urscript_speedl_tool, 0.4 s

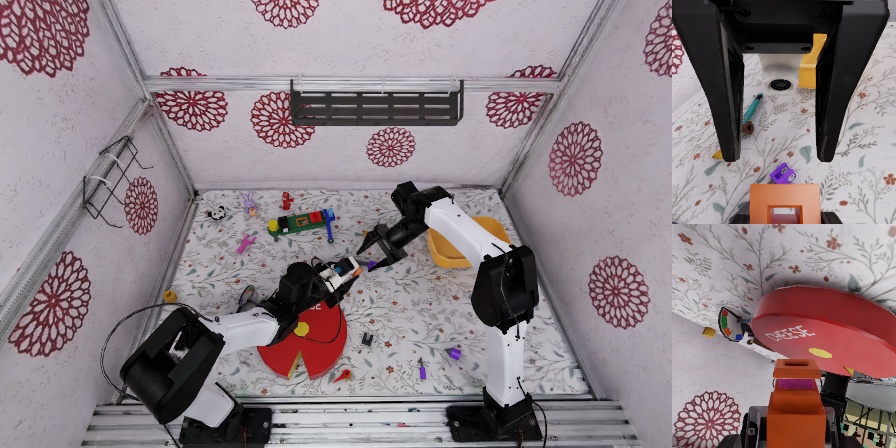R 83 719 474, -71 67 -22, 54 31 -78, 46. L 38 730 443, 74 26 61, 54 30 -79, 31. Camera 885, 0 77 64, 100 0 0

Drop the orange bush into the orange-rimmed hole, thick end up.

speedl(in_tool([0.000, -0.001, -0.023, 0.00, 0.01, 0.00]), a=5) # right
rq_move(118) # right
speedl(in_tool([0.006, -0.035, 0.001, 0.08, -0.09, -0.15]), a=5) # left
rq_move(195) # left
